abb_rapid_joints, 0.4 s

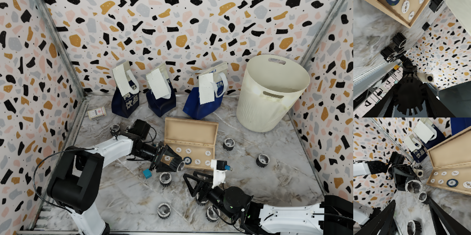R joints 64 73 13 51 18 48, 198 -12 158, 69 71 -13, 44 -56 -70, 69. L joints -20 101 59 -33 72 -61, 253 45 142, -24 -93 -29, 62 -37 69, 50. Camera -109 53 868, 63 -1 -78, 0 -100 2
T_ROB_R: MoveAbsJ [64.5,72.5,13.4,51.1,18.5,48.0], vmax, fine, tool0;
T_ROB_R: g_MoveTo 68.9;
T_ROB_L: MoveAbsJ [-19.6,100.6,59.0,-32.7,72.2,-60.9], vmax, fine, tool0;
T_ROB_L: g_MoveTo 49.7;

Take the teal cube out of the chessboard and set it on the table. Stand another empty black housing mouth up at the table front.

T_ROB_R: MoveAbsJ [64.6,72.0,13.4,50.4,18.3,48.0], vmax, fine, tool0;
T_ROB_R: g_MoveTo 69.7;
T_ROB_L: MoveAbsJ [-22.0,97.3,55.0,-24.7,73.1,-69.0], vmax, fine, tool0;
T_ROB_L: g_MoveTo 35.7;
